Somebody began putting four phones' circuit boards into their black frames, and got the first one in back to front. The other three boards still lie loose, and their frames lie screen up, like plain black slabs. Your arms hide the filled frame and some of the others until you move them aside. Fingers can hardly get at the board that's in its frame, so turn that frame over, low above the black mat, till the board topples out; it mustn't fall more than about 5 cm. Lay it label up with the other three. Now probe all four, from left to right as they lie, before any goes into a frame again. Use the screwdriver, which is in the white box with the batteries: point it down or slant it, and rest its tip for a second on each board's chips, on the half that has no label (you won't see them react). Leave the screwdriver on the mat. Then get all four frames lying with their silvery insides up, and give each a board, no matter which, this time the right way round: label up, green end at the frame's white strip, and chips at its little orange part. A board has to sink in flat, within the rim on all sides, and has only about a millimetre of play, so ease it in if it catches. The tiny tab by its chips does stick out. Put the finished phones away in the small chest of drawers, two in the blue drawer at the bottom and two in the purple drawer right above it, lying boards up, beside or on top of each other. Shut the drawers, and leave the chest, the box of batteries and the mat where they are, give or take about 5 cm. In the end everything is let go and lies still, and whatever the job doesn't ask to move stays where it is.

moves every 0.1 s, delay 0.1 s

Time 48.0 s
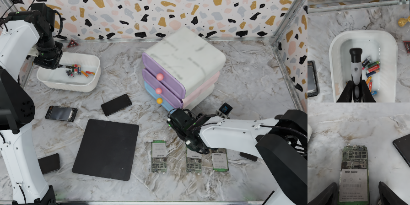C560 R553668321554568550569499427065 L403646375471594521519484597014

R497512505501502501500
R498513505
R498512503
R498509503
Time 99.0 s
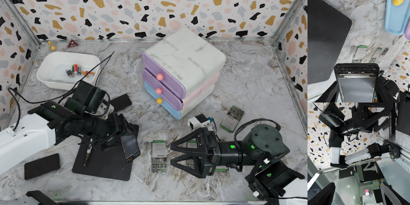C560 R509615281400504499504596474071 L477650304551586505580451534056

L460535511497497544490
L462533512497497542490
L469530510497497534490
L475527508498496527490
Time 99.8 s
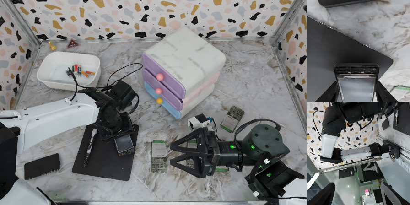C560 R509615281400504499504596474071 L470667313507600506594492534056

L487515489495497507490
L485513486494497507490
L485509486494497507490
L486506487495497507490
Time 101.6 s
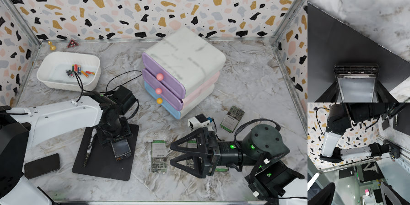C560 R509615281400504499504596474071 L466671310500600501593500537058

L501498501500500500522
L501497501
L500491500
L500486499500500500500
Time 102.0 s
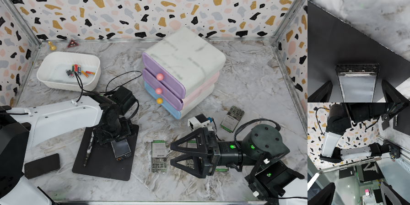C560 R509615281400504499504596474071 L466671309500600500593501537080

L497477501499504501500
L496468504499509501500
L497464516500520499509
L496466524501530498509
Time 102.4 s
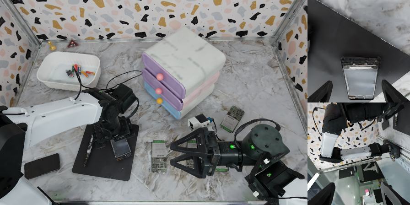C560 R509615281400504499504596473071 L465666309498600497595503530084

L493474534501542498505
L492482538501551499500
L491492540500557500500
L491497541500560500500
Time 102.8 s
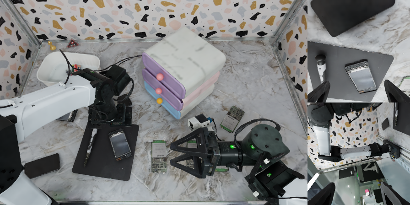C560 R509615281400504499504596473071 L463659320499600500600501498089

L491500543500562500500
L492502545501563500500
L493506544502560499500
L494509543502557499500
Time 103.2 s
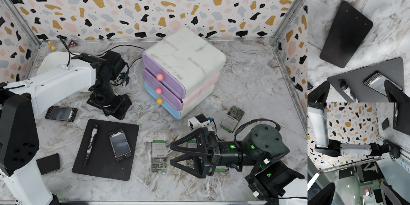C560 R509615281400504499504596473071 L460661335499600499580501440089

L496512536503546499500
L499514532504536499500
L501516521504523498500
L504517518504514497500
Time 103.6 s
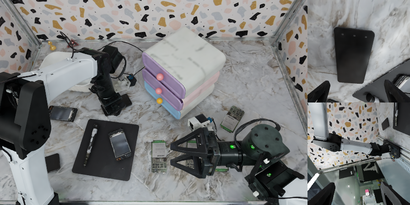C560 R509615281400504499504596473071 L458666342498600499553500415089

L504516513503508497500
L502516508502504498500
L501514504500503498500
L500510502
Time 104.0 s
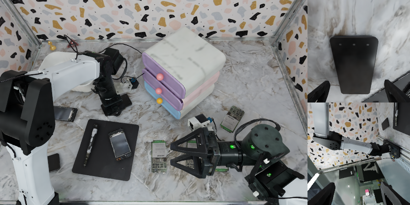C560 R509615281400504499504596473071 L458670344498600500548501412089

L501506504
L501504504
L501503506
L501502506
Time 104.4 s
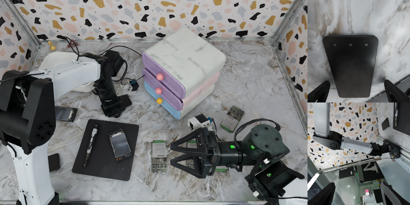C560 R509615281400504499504596473071 L458671343498600499547500412089

L501502505
L501502504
L502502502
L503502500
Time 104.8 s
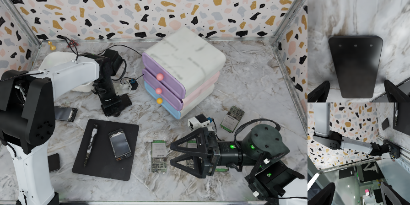C560 R509615281400504499504596473071 L457672345499600501547502412089

L502502499
L502501499
hold
hold
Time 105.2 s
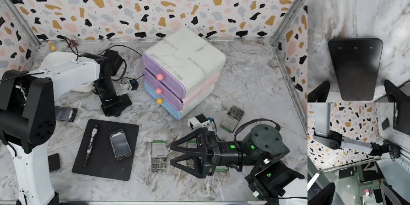C560 R509615281400504499504596473071 L458672345499600501546501411089

hold
hold
hold
L500500500500499501460
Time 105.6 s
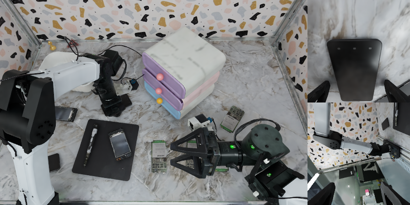C560 R509615281400504499504596473071 L458672345500600501546501411089

L500500500500499501460
L500499500500500501478
L500499500500500501493
L500499500500500501493
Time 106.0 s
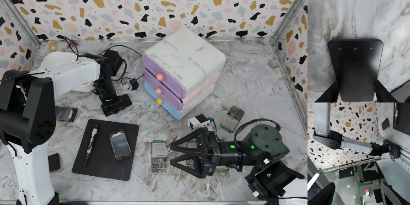C560 R509615281400504499504596473071 L458672345500600501546501411056

L500499500500500501493
L500498500500500501460
L500497500
L499491499
L499486498499499500490
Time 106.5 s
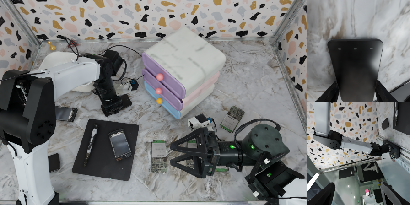C560 R509615281400504499504596473071 L458672344500600500546500411056

L502475495499499497490
L507465493499499494490
L518455488502499484490
L528444484505499474490
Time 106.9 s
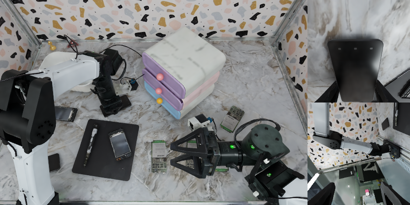C560 R509615281400504499504596473071 L458669342501600496547495412056

R499499500503500500500 L537438473507499464490
R498498500506500501500 L541441463507499458490
R496493502517500504518 L541445457506499454490
R494487504528501507518 L542446457506499453490
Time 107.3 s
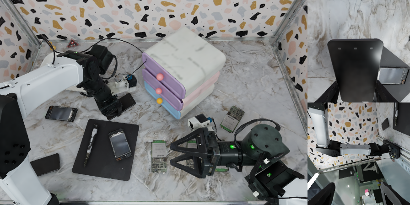C560 R508615281400504499504597476080 L467654329533594499545484412056

R493485505537501509509 L543443459508500452490
R492485504542501510500 L544440460509501451490
R491486504543501509500 L543436461511501451490
R491487503544501509500 L542434460513502451490
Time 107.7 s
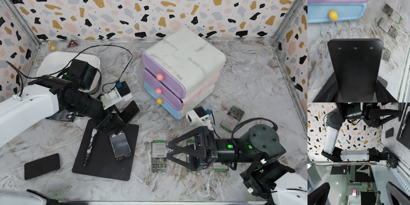C560 R506614283400499499499600506088 L476642313567574504539469413056

R491487503544501509500 L539431460514502451490
R491487503544501509500 L538429459514502452490
R491487504544501509500 L533432459511501455490
R491486504545501509500 L528435458508500457490
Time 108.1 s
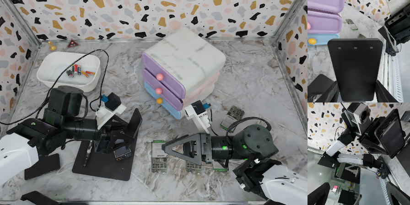C560 R504615285400495498494592539088 L485631298590542510528462412056

R490486505545501509500 L521447463503500465490
R489485505544501509500 L516458468500500471490
R487486505540501508500 L510471481498499481490
R485488505537501507500 L506483487497499488490
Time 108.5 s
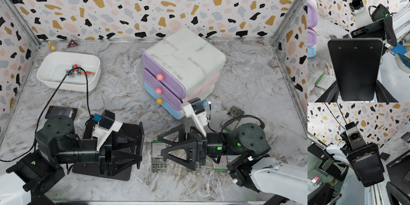C560 R501615287400491496491572569088 L491625285598519507516451414056

R481490504529501505500 L502483495501499491490
R478491504521502504500 L501484498504499493490
R476491503514502503500 L500483500506499493490
R476492503509502502500 L500482499508499493490
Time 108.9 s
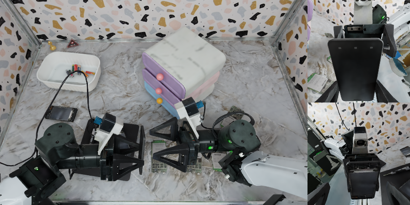C560 R495614287401489492488555582088 L492625284598518507516445418056

R481493502505501502500 L500483499508500493490
R486494501504501502500 L500483499509500494490
R491496502503501501500 L500485499508500495490
R493495502502501501500 L500489500506500496490
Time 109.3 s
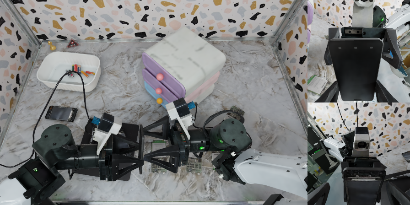C560 R491613286401489491487552584088 L492622284599515508515448416056

R494495503 L501493500504500497490
R495496502 L500498500
R495496502
R495496502
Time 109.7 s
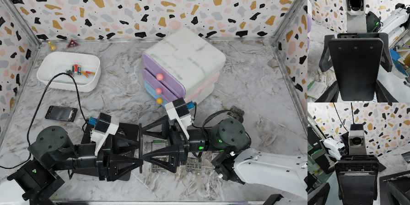C560 R491613287401489492487552584088 L492620284599511508513451414056

R496497502
R498499501
hold
hold
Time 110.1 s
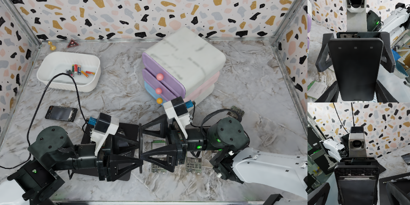C560 R490612287401488492487551585088 L492620284599511508513451414056

hold
hold
R500500500500500500460
R500500500500500500460
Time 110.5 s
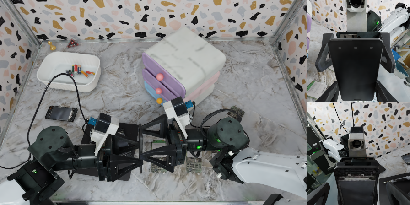C560 R490612287401488492487551585070 L492620284599511508513451414056

R500500500500500500478
R500500500500500500492
R500500500500500500492
R500500500500500500492
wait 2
L500501500500500501517
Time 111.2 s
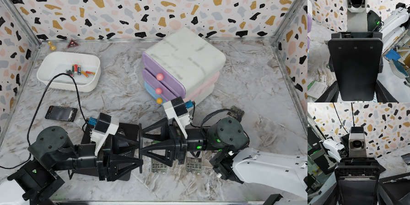C560 R490612287401488492487551585057 L492620284599511509513451414056

L500501500500500501517
R504501501500500500460 L496501500499500501515
R508501502 L491501499
R517514499497497494490 L479510490493504505500
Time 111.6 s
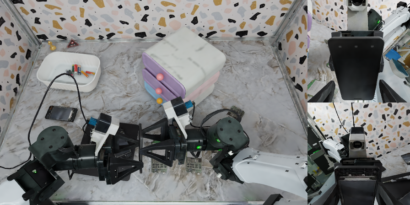C560 R490612287401489492488551585057 L491621284599512509514450414072

R525527495494493487490 L469520483487508509500
R534534493492491482490 L464525481485509512518
R538533489493490481490 L464524481485509512518
R537530486495490482490 L468515484489508512509
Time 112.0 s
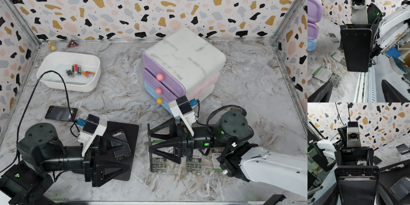C560 R498619290400501492494556582056 L480626283597522508519445419089

R535529485495490483490 L470511486493508512500
R531523485497490485490 L472511486496509513500
R529516485499491487490 L472511487499510514500
R528512482499491489490 L469513487502512516500
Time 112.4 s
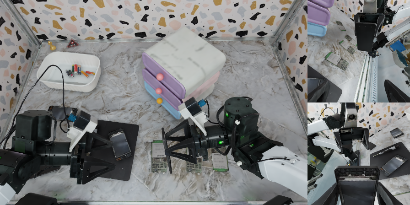C560 R507625290402518488501557582056 L471629285593537505526445421089

R528511480499491490490 L465514488504513519500
R529510479500490490490 L453522493507514525500
R529509479501490489490 L443528495508516531500
R534512482503489486490 L431533497509517537500
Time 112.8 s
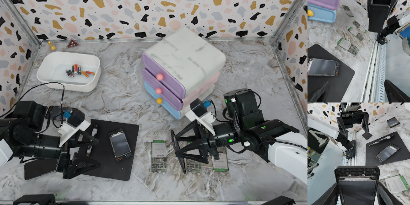C560 R514628289406530485503553585056 L459635288584554502532454417089

R538515483506488483490 L424537499508517541500
R547522490510486478490 L418538497506516543500
R554527493514483475490 L415538497504514544500
R562533498516482470490 L413536495503512544500
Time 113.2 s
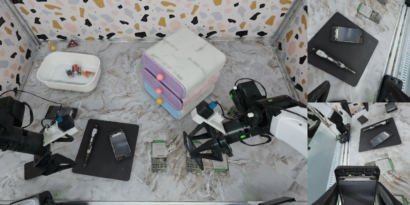C560 R527635292418554482505539592056 L433648291552585502537480409089

R568536502518481467490 L411535495503510545500
R571537506518483464490 L417534491502508542500
R573538509517485462490 L423533486500507538500
R574537511516487461490 L441529486500506529500
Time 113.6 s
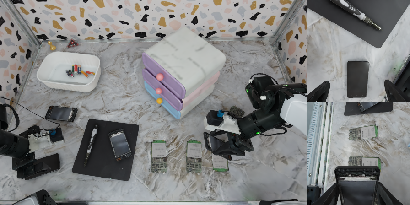C560 R548646296445582487501517599056 L408659290514599504536499407089

R574536514516488461490 L456525489500505522500
R572536512515490463490 L477523492499504512500
R569535509514491464490 L490522494499503505500
R556531505511493471490 L498520494498501501500
